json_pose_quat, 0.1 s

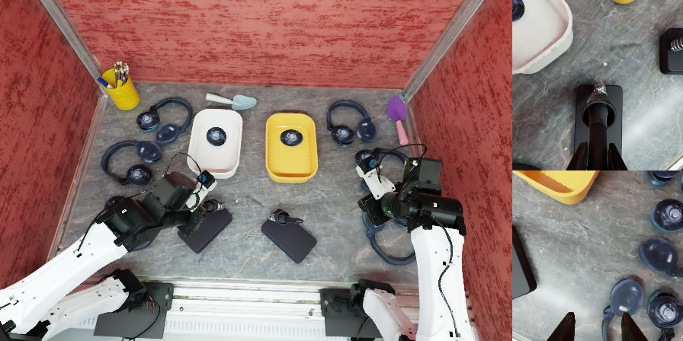R 235 -302 188, 41 16 -90, 49 -87 7, 34. L 207 129 160, 39 -31 -86, -64 -77 -1, 16. Camera -26 -18 901, 43 0 -90, 3 -100 1
{"right": {"position": [0.235, -0.302, 0.188], "rotation": [0.025, -0.940, -0.257, -0.223], "gripper": 0.034}, "left": {"position": [0.207, 0.129, 0.160], "rotation": [0.084, 0.908, -0.329, 0.247], "gripper": 0.016}}

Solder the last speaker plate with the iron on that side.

{"right": {"position": [0.215, -0.239, 0.231], "rotation": [0.050, -0.931, -0.289, -0.215]}, "left": {"gripper": 0.000}}
